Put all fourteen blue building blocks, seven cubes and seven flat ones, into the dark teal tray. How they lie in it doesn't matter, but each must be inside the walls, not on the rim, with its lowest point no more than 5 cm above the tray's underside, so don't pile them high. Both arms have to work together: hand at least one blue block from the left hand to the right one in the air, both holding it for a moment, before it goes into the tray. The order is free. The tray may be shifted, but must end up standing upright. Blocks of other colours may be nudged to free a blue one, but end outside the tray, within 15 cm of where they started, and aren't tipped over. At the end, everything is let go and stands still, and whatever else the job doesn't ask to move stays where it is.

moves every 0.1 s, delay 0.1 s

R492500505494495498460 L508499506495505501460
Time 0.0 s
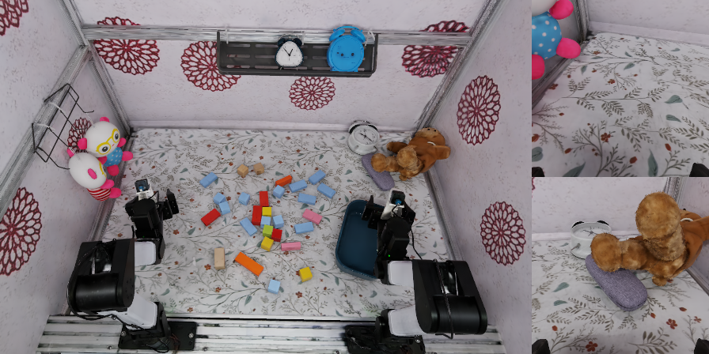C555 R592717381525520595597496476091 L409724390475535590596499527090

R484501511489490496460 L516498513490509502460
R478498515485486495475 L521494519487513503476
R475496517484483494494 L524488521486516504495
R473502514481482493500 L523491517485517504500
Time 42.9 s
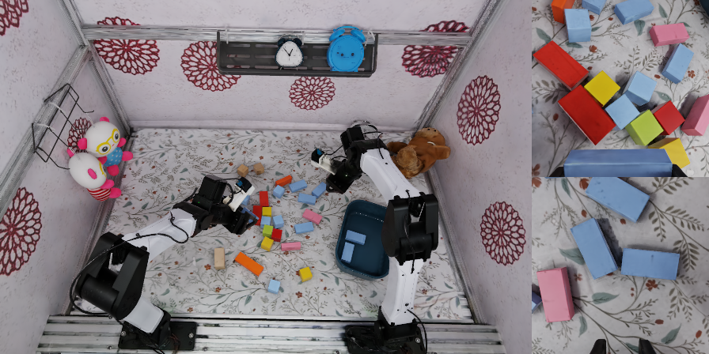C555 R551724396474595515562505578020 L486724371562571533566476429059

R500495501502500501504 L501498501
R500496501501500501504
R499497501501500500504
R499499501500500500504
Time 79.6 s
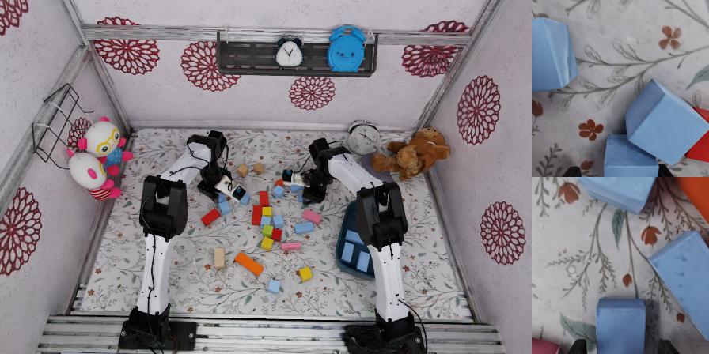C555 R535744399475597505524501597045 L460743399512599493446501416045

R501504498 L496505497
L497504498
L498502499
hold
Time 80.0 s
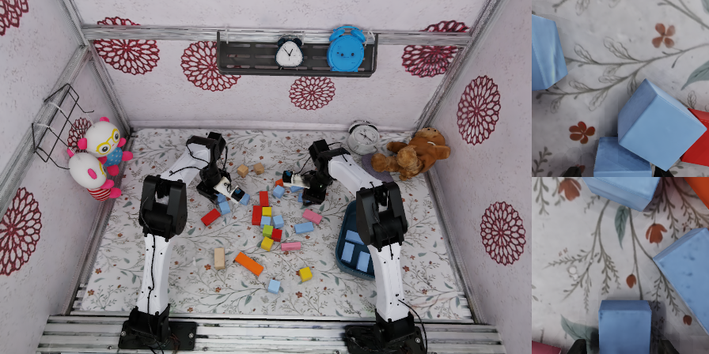C555 R535745399475597505525502597045 L459743398511599492446500416045

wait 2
R501501499500500499494 L500501499500500500494
R501500500500500499494 L500501499500500500494
R501500500500500499487 L500501500500500500487
R501499500500500500487 L501499501500500500487
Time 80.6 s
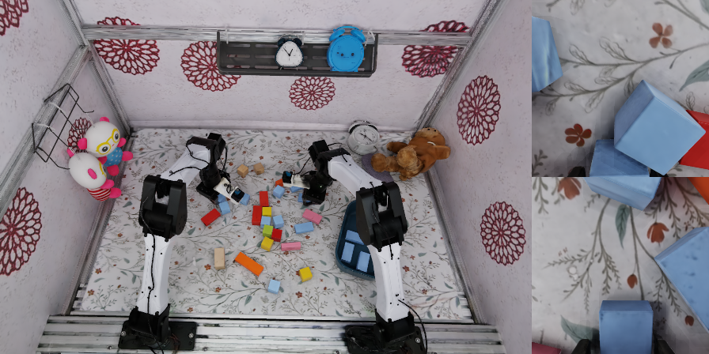C555 R535745399475597505525502597038 L459744398511599492446499416037

R501499500500500500487 L501499501500500500487
R500499500500500500491 L500499501500500500492
R500499500500500500493 L501499501500500500494
R500499500500500500494 L500499501500500500494
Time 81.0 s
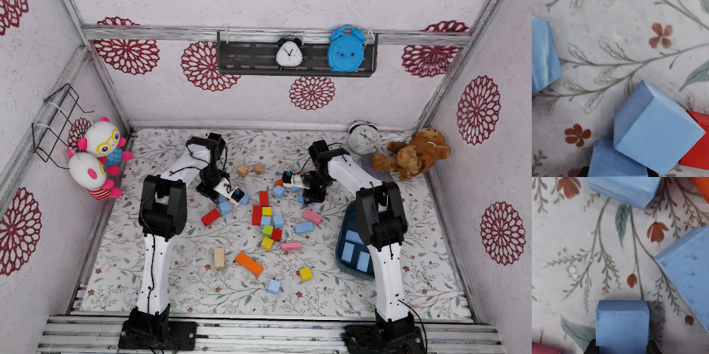C555 R535745399475597505525502597028 L459744398511599492446499416029

R501499500500500500494 L500499501500500500504
R501483500500500500504 L501483501501499499500
R501467500 L500467500502498499500
R506448496501501500500 L501459499505491495500
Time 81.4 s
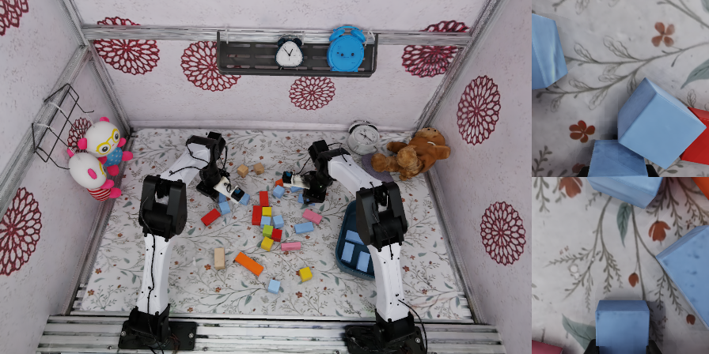C555 R535744398476597504525502597028 L459742399512599493446500416029

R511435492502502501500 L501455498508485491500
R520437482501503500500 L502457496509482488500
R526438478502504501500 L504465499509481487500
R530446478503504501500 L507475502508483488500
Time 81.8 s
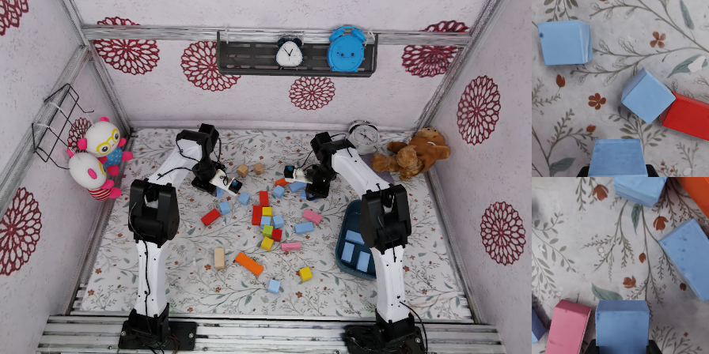C555 R537732395476597503526504597028 L458730398519598501456509411027

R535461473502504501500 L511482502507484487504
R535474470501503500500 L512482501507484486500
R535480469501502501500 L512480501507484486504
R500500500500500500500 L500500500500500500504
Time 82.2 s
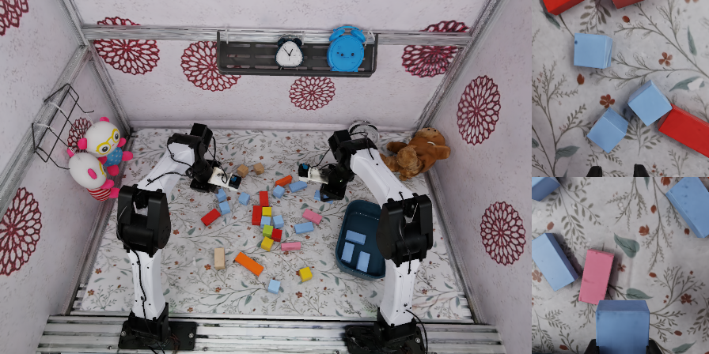C555 R547723386477597503531504595028 L460725396528596508470517406018

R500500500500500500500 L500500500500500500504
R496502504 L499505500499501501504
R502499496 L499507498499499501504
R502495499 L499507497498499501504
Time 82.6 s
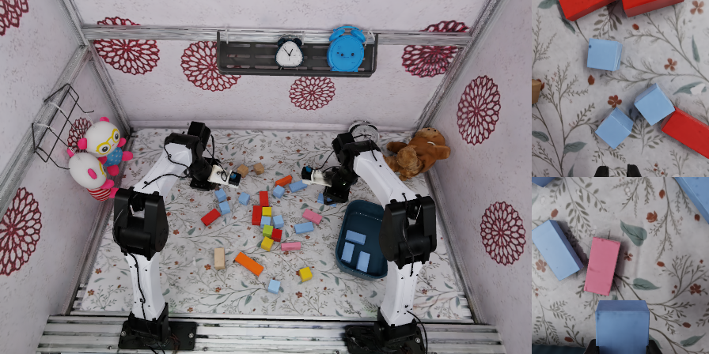C555 R548724385477597502531506595028 L460722396529595511472520406009

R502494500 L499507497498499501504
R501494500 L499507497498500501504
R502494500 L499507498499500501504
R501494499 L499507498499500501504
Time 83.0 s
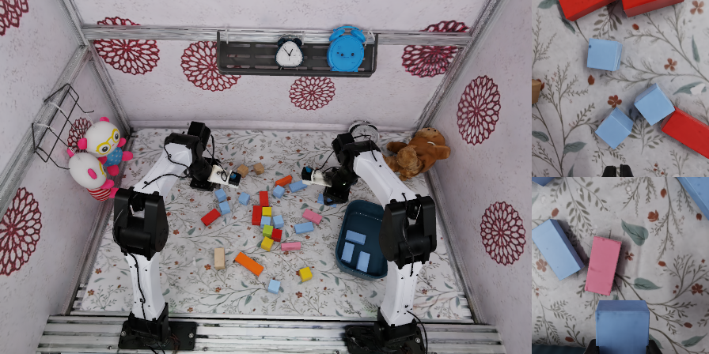C555 R548724385477597502531506595028 L460722396529595511472519406001

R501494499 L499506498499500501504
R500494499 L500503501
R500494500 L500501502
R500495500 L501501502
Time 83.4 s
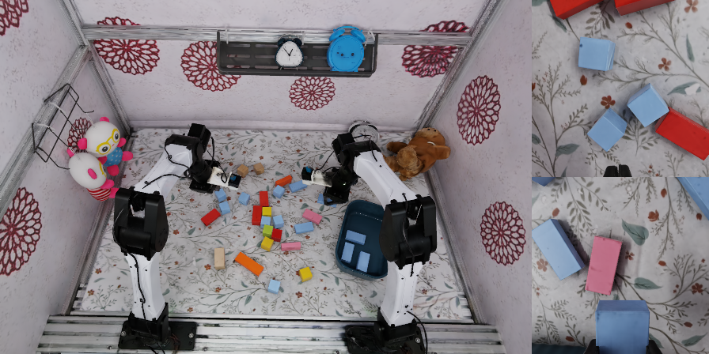C555 R548723385477597502531505595028 L460724395529595509472518406000

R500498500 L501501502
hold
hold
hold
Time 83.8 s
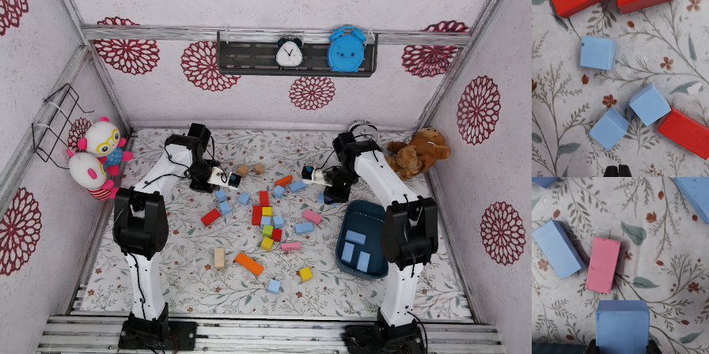C555 R548722385477597503531505595027 L460724396529595510472518406000

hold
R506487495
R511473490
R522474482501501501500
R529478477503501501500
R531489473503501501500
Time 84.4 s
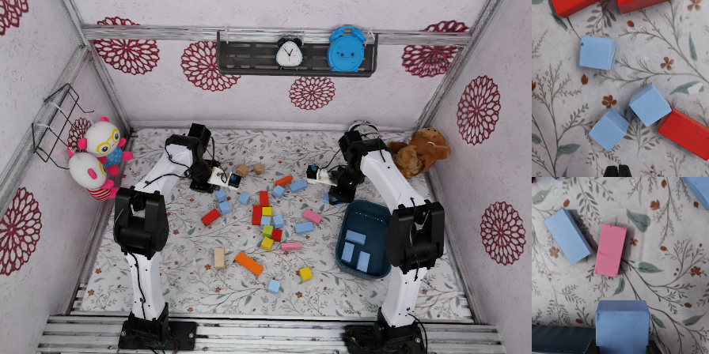C555 R552717381477597503533505594027 L460724396528595510472518406000

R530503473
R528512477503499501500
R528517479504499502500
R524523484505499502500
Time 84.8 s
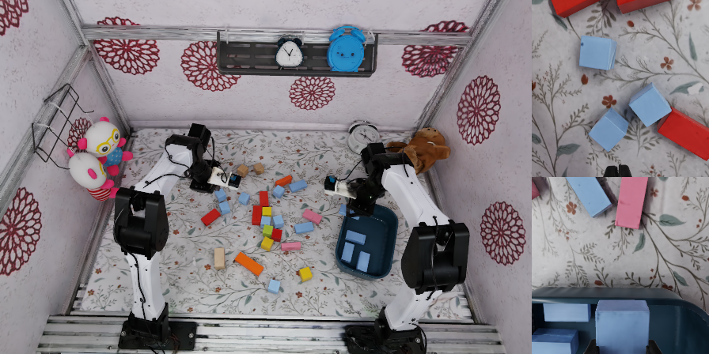C555 R563718369478597504537505593027 L460724396528595510472518406000

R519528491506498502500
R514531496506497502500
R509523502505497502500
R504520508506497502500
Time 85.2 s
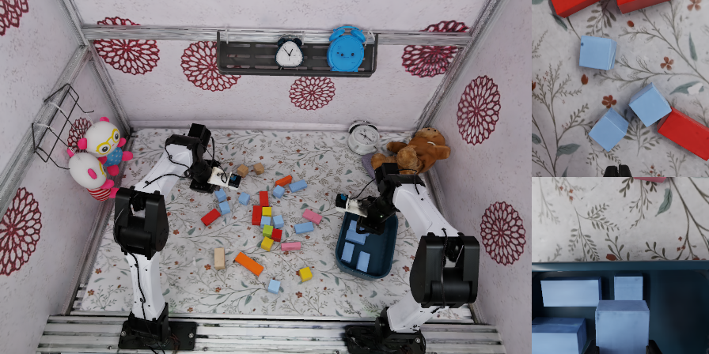C555 R570727361477597504538505592027 L460724396528595510472518406000

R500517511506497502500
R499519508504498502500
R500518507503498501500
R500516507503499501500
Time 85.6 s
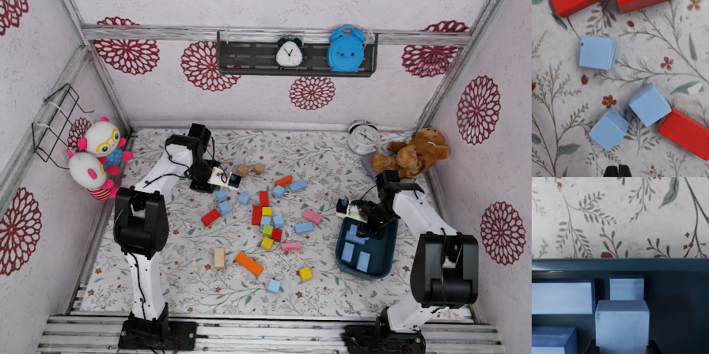C555 R571733362477597507537502593027 L460724396528595510472518406000

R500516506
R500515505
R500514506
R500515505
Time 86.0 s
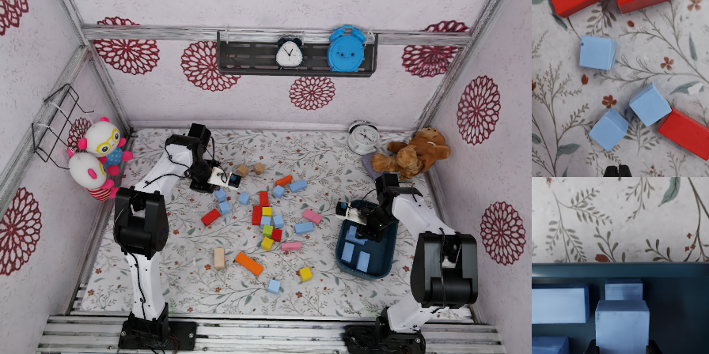C555 R571735362477597509537500593027 L460724396528595510472518406000

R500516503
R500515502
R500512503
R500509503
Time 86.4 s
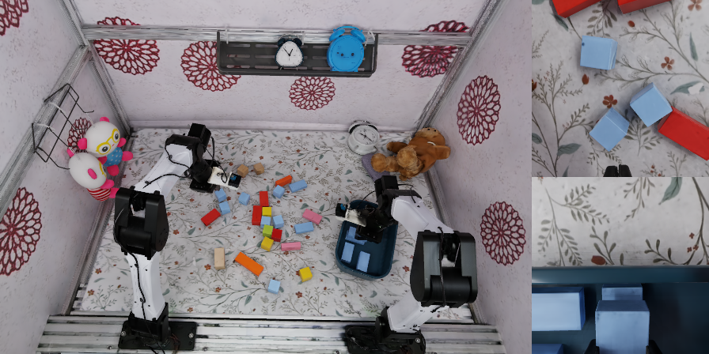C555 R572737362477597510537499593027 L460724396528595510472518406000

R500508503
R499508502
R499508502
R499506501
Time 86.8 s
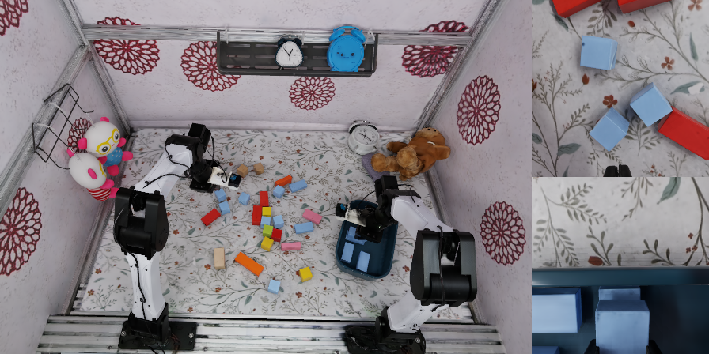C555 R572738363477597510537499593027 L460724396528595510472518406000

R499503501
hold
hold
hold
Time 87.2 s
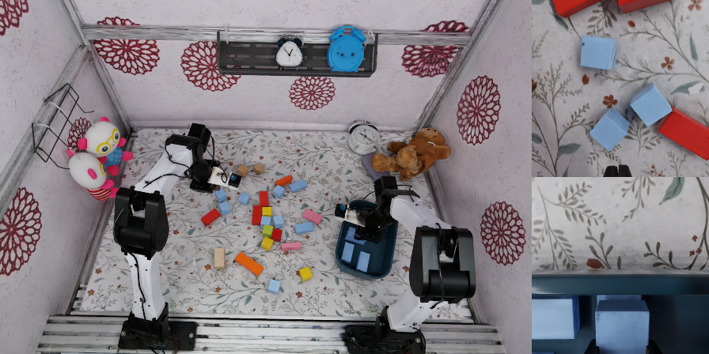C555 R571739363476597509536500593027 L460724396528595510472518406000

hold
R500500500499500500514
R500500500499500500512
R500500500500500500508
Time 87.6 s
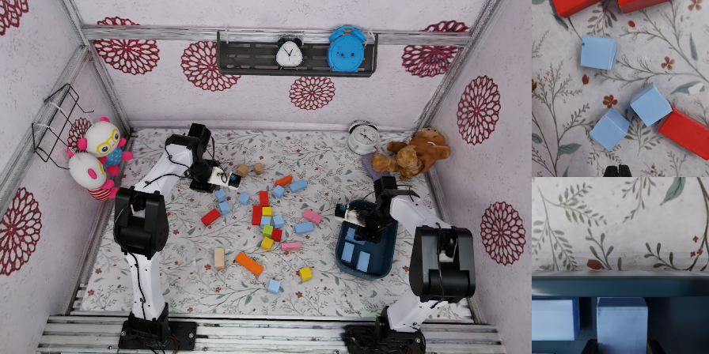C555 R571740363476597509536501593035 L460724396528595510472518406000

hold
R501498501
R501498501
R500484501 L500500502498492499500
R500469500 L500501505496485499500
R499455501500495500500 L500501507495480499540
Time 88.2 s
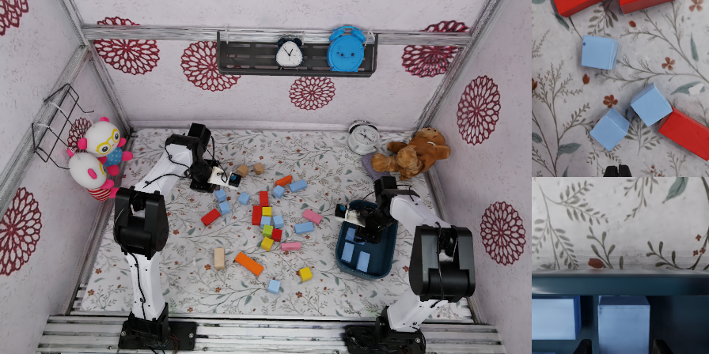C555 R572739363476597508536502593039 L460724396529595510474518405000

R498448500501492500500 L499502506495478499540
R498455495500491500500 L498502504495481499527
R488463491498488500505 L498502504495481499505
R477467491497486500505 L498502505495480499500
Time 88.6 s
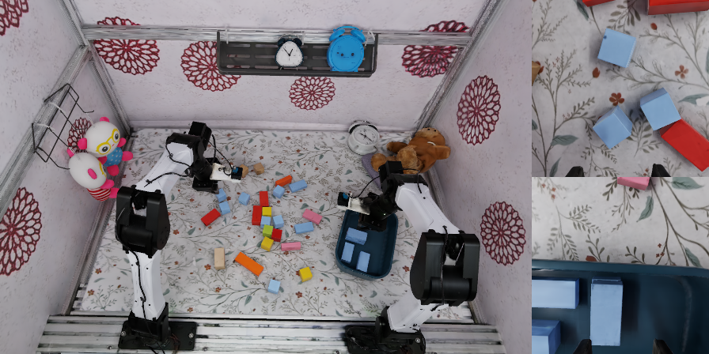C555 R571725366476597509530499595040 L460724398528595511491514401042

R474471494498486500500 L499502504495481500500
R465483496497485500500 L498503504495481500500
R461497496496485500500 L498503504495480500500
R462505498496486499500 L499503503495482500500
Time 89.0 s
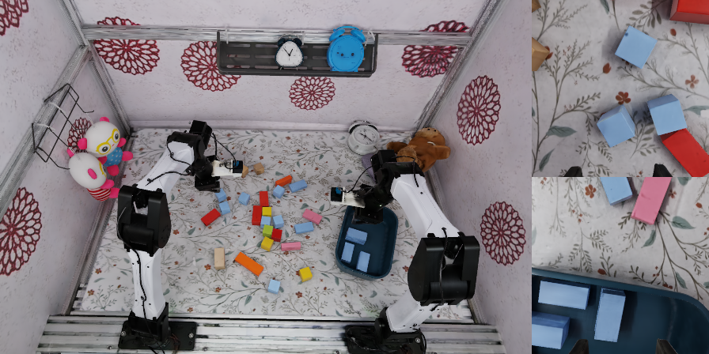C555 R563716367474596506516498599043 L460724400527596512508510401043

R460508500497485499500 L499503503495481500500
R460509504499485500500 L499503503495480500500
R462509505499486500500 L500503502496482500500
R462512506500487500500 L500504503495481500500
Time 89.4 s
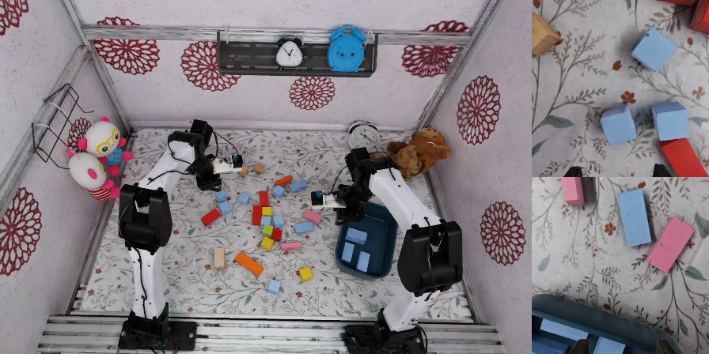C555 R549720367474597498498502600043 L459725401525596513527505404043

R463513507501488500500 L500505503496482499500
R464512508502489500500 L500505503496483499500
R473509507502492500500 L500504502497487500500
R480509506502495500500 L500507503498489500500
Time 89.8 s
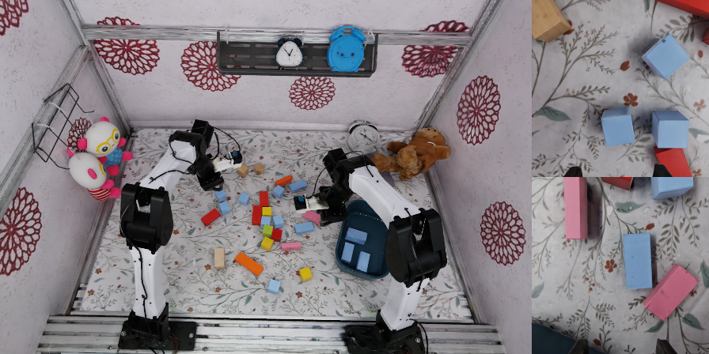C555 R539724369475597494487502599043 L459726402524596512541501409043

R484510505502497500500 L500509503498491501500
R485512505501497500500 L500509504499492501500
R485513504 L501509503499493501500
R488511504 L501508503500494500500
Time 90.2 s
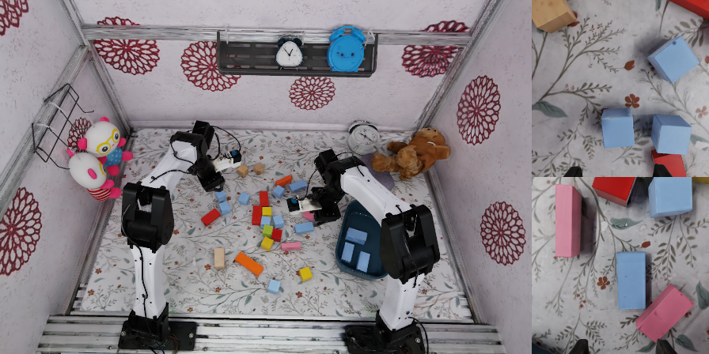C555 R536727370475597494484502599043 L459728402523597512547500412043

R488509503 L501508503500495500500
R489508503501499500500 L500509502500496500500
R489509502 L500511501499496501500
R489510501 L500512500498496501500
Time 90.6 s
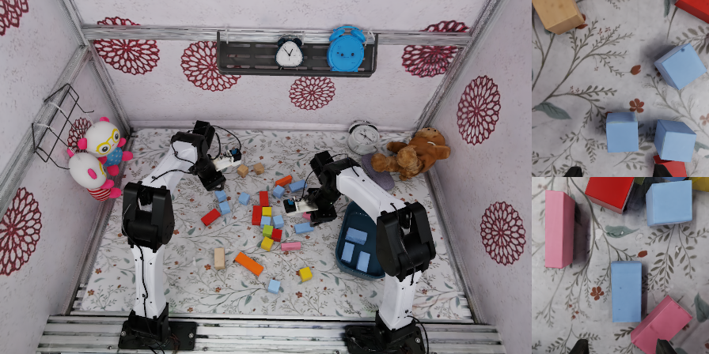C555 R534729371475597494482501598043 L459728403523596513550500413043

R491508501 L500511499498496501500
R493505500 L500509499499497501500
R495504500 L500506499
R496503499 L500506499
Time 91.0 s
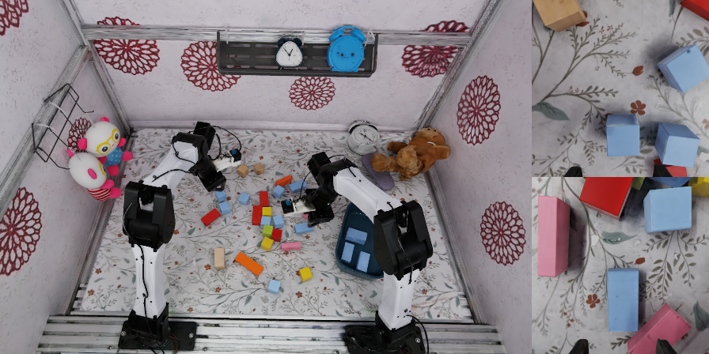C555 R532731371475597495482501598043 L459729403523597513552499414043

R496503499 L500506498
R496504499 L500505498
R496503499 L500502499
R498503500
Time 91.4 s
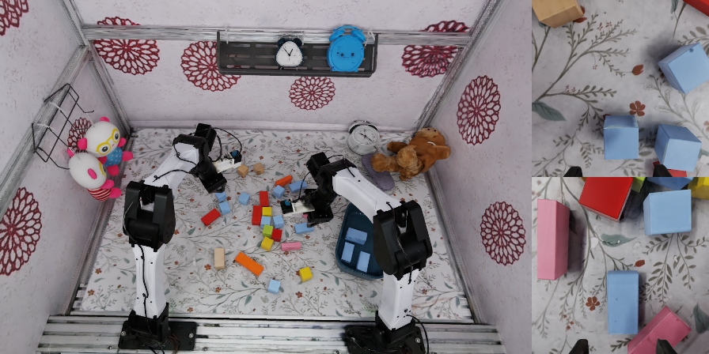C555 R532731371475597494482501598043 L459731403522597512553499415043

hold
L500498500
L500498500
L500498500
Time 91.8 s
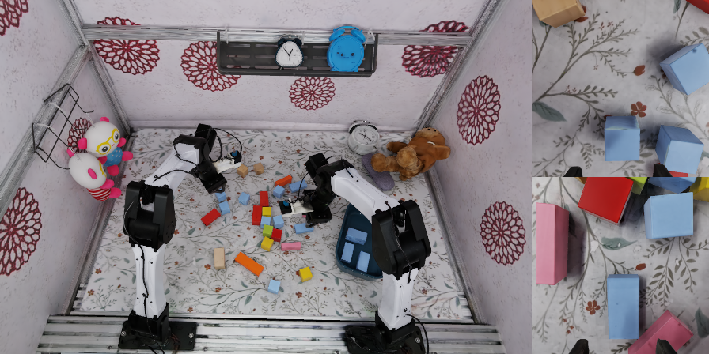C555 R531732371475597494482501598043 L459731403521597512553499415043

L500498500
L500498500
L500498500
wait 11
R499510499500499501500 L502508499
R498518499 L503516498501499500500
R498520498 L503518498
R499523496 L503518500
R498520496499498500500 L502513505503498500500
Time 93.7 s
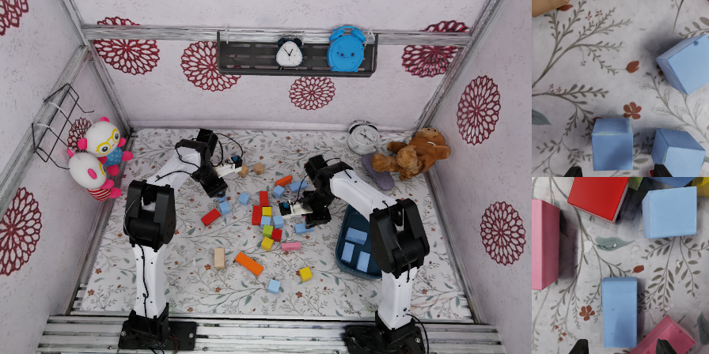C555 R531736372475597495482501598043 L460736401521597511553498415043

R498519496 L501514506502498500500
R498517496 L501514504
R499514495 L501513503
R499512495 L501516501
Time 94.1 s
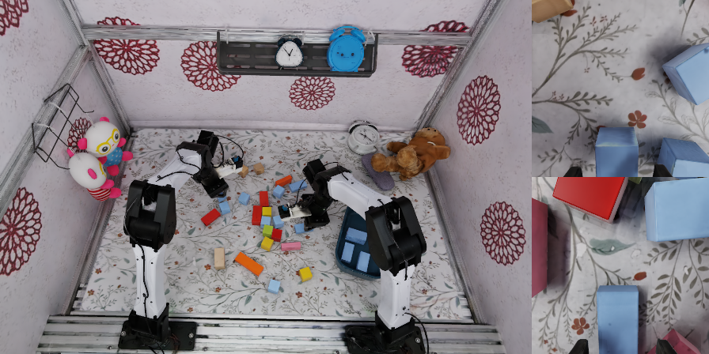C555 R531740372475597495482501598043 L460737402522597513553500415043

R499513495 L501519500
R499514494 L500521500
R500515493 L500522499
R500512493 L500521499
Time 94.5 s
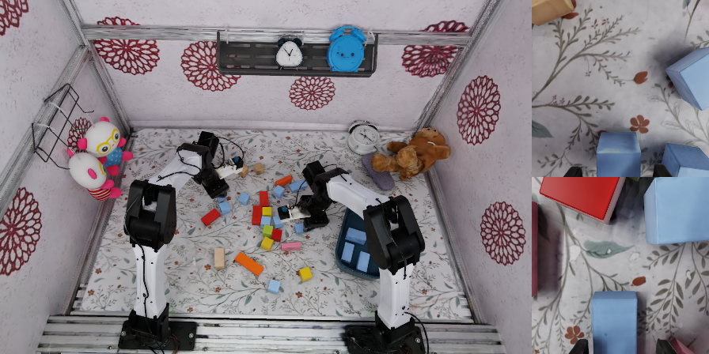C555 R530742372475597495482500598043 L460738403522597514553500415043

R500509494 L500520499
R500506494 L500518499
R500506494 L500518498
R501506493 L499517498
